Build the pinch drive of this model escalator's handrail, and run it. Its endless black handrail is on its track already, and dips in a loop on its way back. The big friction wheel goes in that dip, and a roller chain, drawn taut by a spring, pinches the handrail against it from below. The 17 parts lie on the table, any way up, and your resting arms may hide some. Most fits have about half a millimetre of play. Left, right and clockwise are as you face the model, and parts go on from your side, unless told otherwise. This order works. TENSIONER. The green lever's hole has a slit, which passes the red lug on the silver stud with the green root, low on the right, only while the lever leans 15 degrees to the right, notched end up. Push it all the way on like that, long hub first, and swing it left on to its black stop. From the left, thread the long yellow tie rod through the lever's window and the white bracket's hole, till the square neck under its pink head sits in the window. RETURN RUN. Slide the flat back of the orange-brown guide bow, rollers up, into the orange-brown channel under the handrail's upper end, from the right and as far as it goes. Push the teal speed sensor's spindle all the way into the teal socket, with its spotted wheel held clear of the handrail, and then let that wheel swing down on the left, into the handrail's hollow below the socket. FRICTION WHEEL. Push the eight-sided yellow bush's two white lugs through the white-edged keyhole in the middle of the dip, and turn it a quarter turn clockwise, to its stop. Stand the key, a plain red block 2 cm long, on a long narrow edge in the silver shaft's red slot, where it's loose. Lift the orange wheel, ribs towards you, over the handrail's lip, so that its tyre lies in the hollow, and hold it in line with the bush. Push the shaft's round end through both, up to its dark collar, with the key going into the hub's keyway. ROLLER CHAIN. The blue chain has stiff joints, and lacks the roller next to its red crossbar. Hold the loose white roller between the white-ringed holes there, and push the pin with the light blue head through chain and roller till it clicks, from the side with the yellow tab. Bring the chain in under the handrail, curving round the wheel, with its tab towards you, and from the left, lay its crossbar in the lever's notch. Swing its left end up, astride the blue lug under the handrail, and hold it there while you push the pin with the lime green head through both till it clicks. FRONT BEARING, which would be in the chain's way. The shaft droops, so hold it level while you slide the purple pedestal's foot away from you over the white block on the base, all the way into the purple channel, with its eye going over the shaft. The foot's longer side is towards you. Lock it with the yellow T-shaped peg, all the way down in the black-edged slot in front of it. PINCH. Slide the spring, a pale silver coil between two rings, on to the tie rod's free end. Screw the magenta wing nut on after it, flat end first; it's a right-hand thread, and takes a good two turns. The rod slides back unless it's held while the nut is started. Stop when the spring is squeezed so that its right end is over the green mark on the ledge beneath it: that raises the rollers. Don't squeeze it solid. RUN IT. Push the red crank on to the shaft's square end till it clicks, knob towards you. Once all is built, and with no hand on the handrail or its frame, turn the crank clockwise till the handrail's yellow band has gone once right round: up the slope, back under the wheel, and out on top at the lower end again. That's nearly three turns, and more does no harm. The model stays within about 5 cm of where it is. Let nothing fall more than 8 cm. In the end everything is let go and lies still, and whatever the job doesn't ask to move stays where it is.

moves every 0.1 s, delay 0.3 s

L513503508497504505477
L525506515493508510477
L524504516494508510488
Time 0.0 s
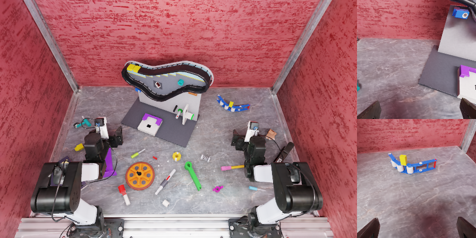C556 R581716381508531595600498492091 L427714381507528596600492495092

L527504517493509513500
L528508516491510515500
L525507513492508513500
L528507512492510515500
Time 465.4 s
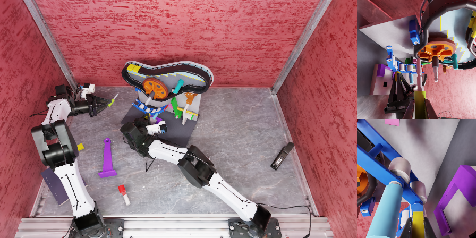C556 R467723405520519596515596477012 L426695404589516542523403489012

R499494513
R500496512
R498497509
R498498508
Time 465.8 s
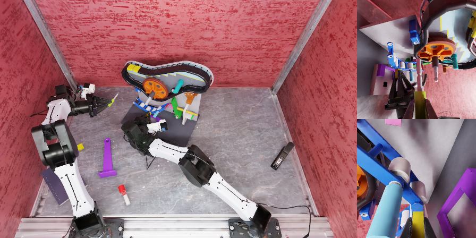C556 R467722407520519596515596478012 L426695404589516542523403489012

R498498508500497500490
R498497509501497500490
R499496510502497500490
R499494510502497501490
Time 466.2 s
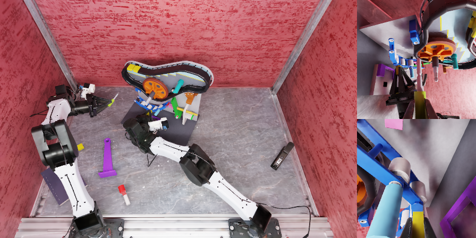C556 R468722409520519596515596478012 L426695404589516542523403489012

R499492509503497501490
R498491508504497501490
R498492507504497501490
R499494507504497500490
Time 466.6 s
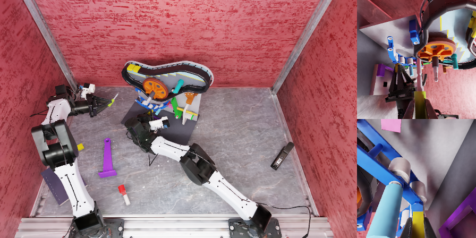C556 R470723411520519596517596478012 L426695404589516542523403489012

R500497507504497499490
R501498507505498498490
R501498507505498498490
R501498506505498498490
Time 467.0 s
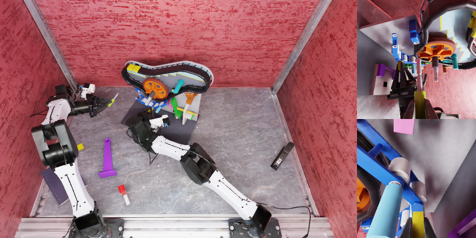C556 R470721413520515597516597481012 L426695404589516542523403489012

R501497505505498498490
R502495505506498499490
R503494504506498499490
R503495503504498499490
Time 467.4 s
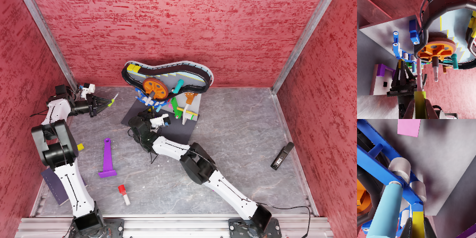C556 R470720414520511597519597486012 L426695404589516542523403489012

R502494503503498499490
R500492503
R499491502502498501490
R498492502502498502490
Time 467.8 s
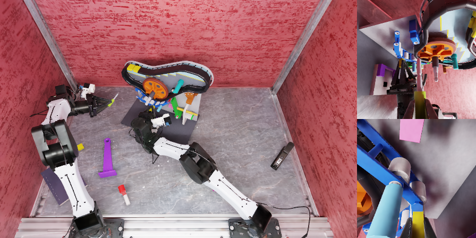C556 R472720415520507598521597489012 L426695404589516542523403489012

R498492502
R498492502
R499493502
R498494502
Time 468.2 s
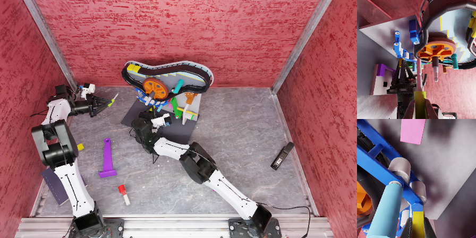C556 R472720415520506598521597489012 L426695404589516542523403489012

R498494501
R498493501
R498493500
R499494500
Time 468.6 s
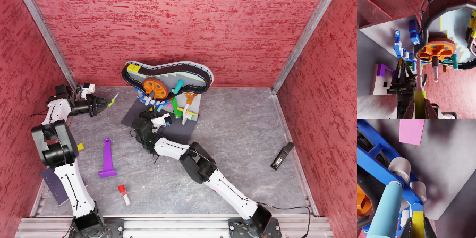C556 R472720415519506598521597490012 L426695404589516542523403489012

R499494500
R500494500
R500494500
R500494500
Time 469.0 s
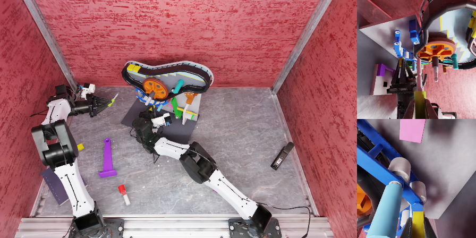C556 R471720415518506598520597491012 L426695404589516542523403489012

R500494500
R500494500
R500495500
R500495500
R500497500
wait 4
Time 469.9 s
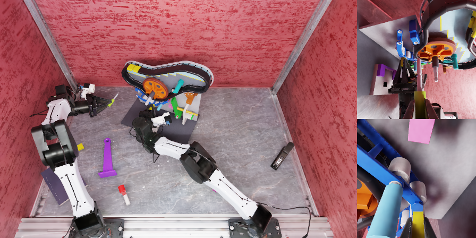C556 R471718415518505598520598491012 L426695404589516542523403489012

R500500499
R500499499
R501498499
R501497499
R501495499500500499490
R500495500
R501496500
R501497499500500498490
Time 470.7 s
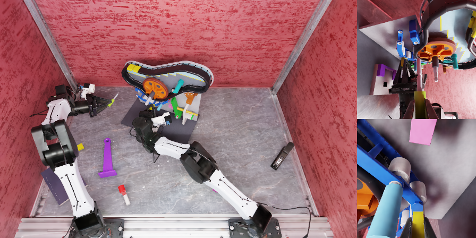C556 R472718415518505598520598491012 L426695404589516542523403489012

R502498499
R502497499
R502496499500500499490
R503496499
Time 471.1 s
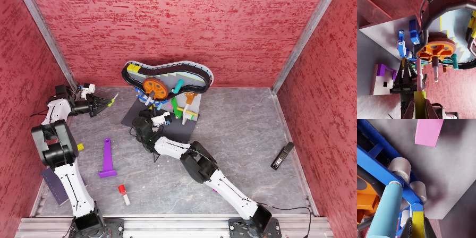C556 R472717415518505598521597491012 L426695404589516542523403489012

R503495499500500499490
R503495499
R504496499500500499490
R504495499
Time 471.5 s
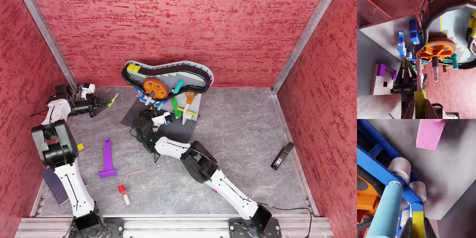C556 R472717415518506598523597490012 L426695404589516542523403489012

R504496500
R504496500501500500490
R503496500
R503496500
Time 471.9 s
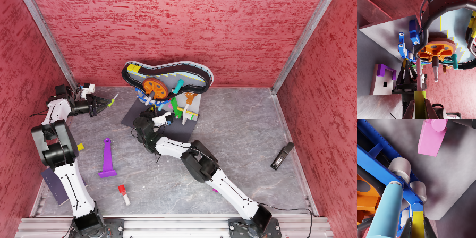C556 R473717414518506598524596489012 L426695404589516542523403489012

R503496501
R503497501500500500490
R503497501
R502498501
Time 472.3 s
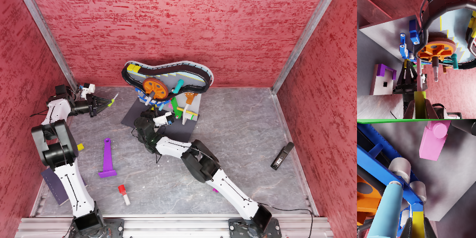C556 R474717414518506598525596490012 L426695404589516542523403489012

R502499500
hold
hold
R501499501
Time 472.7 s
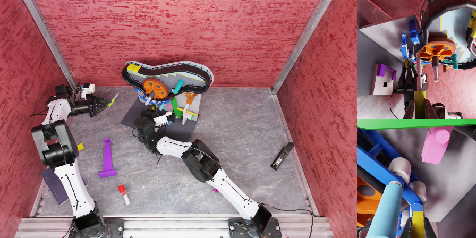C556 R475716414518506598525596490012 L426695404589516542523403489012

R501500501501500502490
R500501500502500503490
R500502500502500503490
R500504499501500503490
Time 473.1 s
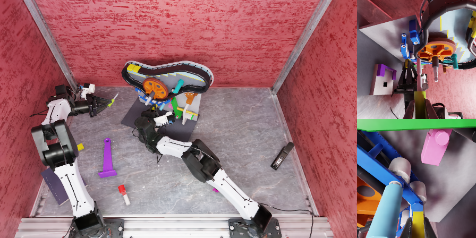C556 R475716414518506598525596489012 L426695404589516542523403489012

R501506499
R502508499
R501507499
R501506499
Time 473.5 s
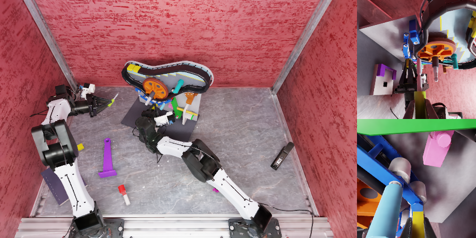C556 R475715414518505598523597491012 L426695404589516542523403489012

R501505500
R501506500
R500506500
R499507500
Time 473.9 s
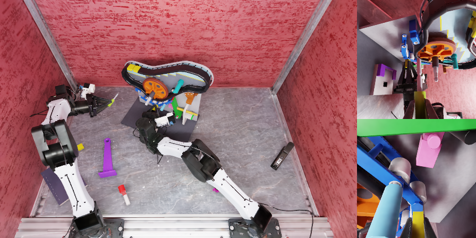C556 R476717414518505598523597491012 L426695404589516542523403489012

R500508500
R500509500
R500509500
R500509500
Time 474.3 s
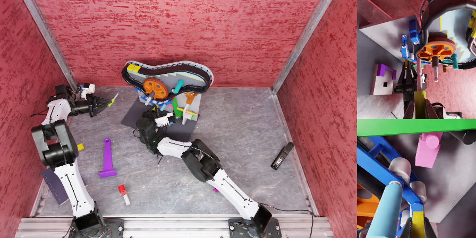C556 R476717414518505598522597491012 L426695404589516542523403489012

R500509500
R500510500
R500509500
R500509500
R500509500
R500509500
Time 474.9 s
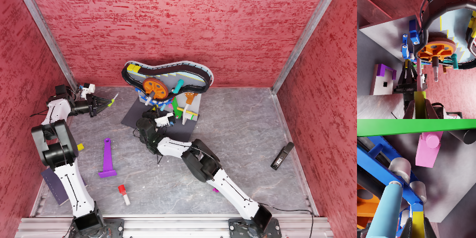C556 R476717414518505598521597491012 L426695404589516542523403489012

R500509500
R500508500
R500507500
R500504500
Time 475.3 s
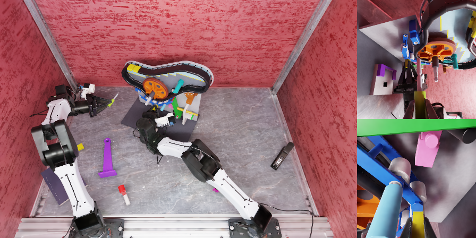C556 R476717414518505598520598492012 L426695404589516542523403489012

hold
hold
hold
R497501498499500501490 L506501501
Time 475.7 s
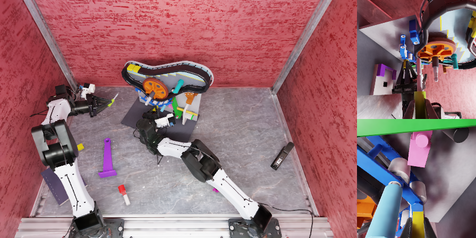C556 R476718414518505598521597491012 L426695404589516542523403489012

R495500496498500502490 L512502502500501500490
R495500496497500503490 L520503504
R496500496496500503490 L524501507
R497500496495500502490 L530501508
R495498496495500503490 L530500511
R494496495495499503490 L527499513503499502490
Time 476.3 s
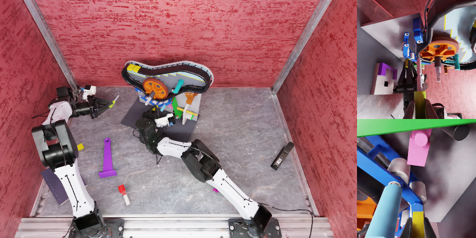C556 R476718414519506598518598491012 L428697403589516542522403491012

R492495495495498503490 L524499513503499502490
R493496495495498502490 L518497512503499501490
R492496494495497501490 L516496511503499501490
R492496494495497501490 L514496509503498501490
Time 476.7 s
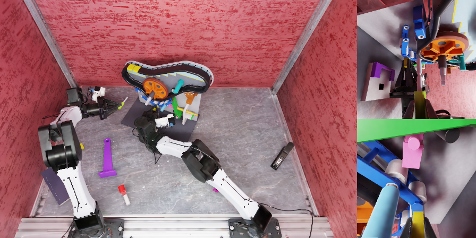C556 R476718414522509597514598488012 L438700404590517540522403492012

R492496494495497501490 L514497507503499501490
R492495494495497500490 L512496506503499501490
R492496494495497500490 L511494506503499501490
R492496494495496501490 L510496506503499501490
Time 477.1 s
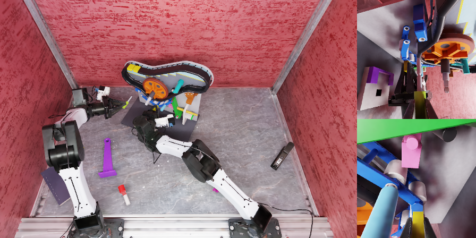C556 R476718414522511597512598486012 L442701406590517541522403492012

R492495494495496501490 L512496505503499501490
R491495493494496502490 L512496505503500501490
R491494494494497503490 L512496505503500501490
R490494495495496502490 L509495505503500501490
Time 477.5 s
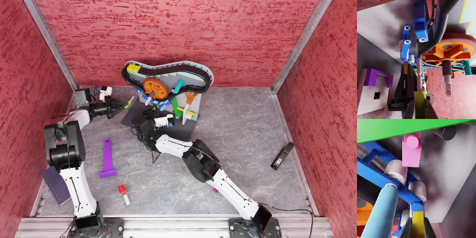C556 R476718414523513596510598485012 L444702407589517541522403492012

R491495495496496501490 L507496504
R491495495498496501490 L505497504
R491495496498496501490 L505497503
R491495496498496501490 L505497503
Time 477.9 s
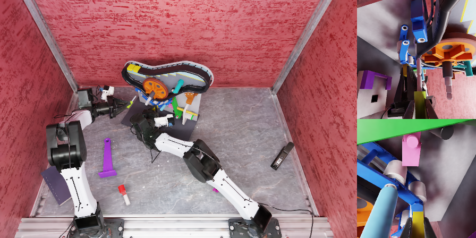C556 R476717413523516596508598481012 L446702407590517541522403491012

R491495496498496501490 L505497503
R491495497499496501490 L504498502
R492495497500496501490 L503498502
R493496498500497501490 L501499501
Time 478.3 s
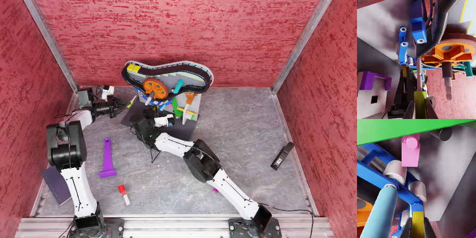C556 R476717413523518596508598480012 L446701407590517541522403490012

R494497498
R496499498
R497500498
R497500498
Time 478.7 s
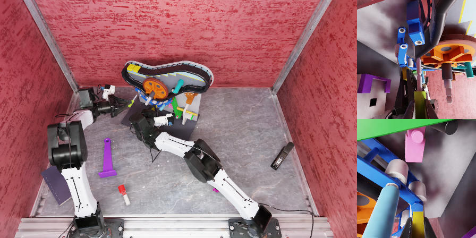C556 R475716413521519596507597479012 L447701408589517542523403489012

R497499498
R497500498
R498500498
R498500499
R498500499
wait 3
R498500499501499500490
R497499499502499501490
R496500498502498502490
R497501498
R498502498501499502490
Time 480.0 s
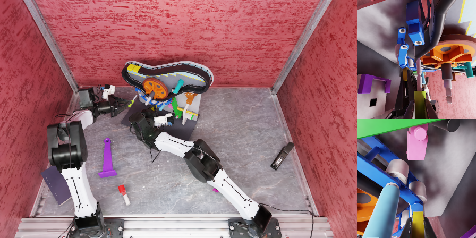C556 R474716413521519596507598479012 L447701408589517542523403489012

R498502499
R499502499
R499503499500499502490
R499503499
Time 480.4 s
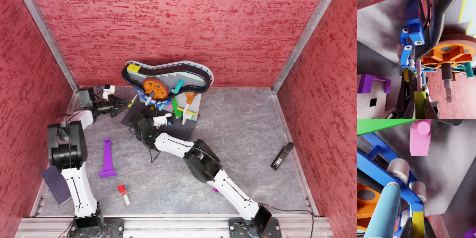C556 R473715412519517597505598482012 L447701408589517542523403489012

R499503499
R499503499
R499503500
R499503500500500502490
